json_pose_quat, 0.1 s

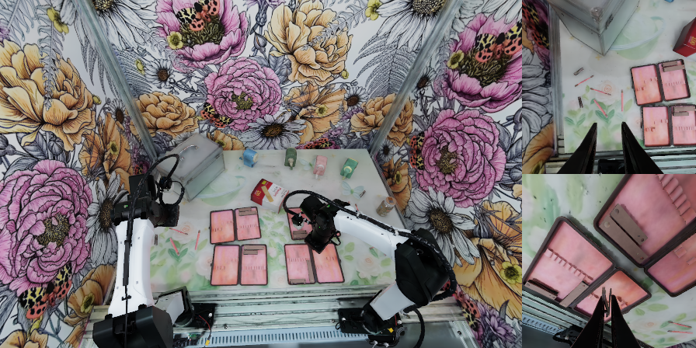R 227 -142 62, 1 0 -100, 74 -67 1, 9. L 250 361 205, 47 1 -88, 0 -100 -1, 31. Camera -130 66 885, 64 0 -76, 3 -100 2
{"right": {"position": [0.227, -0.142, 0.062], "rotation": [0.002, 0.914, 0.406, 0.006], "gripper": 0.009}, "left": {"position": [0.250, 0.361, 0.205], "rotation": [0.004, -0.970, 0.003, -0.242], "gripper": 0.031}}

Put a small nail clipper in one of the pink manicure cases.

{"right": {"position": [0.238, -0.096, 0.038], "rotation": [-0.006, 0.910, 0.414, 0.024], "gripper": 0.003}, "left": {"gripper": 0.030}}
